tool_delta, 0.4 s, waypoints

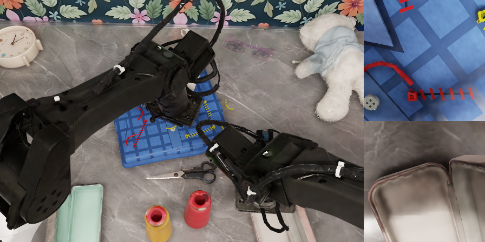R 167 641 217, 22 95 20, 97 -20 -12, 2. L -2 640 403, 10 97 23, 91 1 -41, 13. Camera 702, 1 85 52, 100 -1 0

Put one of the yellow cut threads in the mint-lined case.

R504494527501501500498 L492500514500499499502
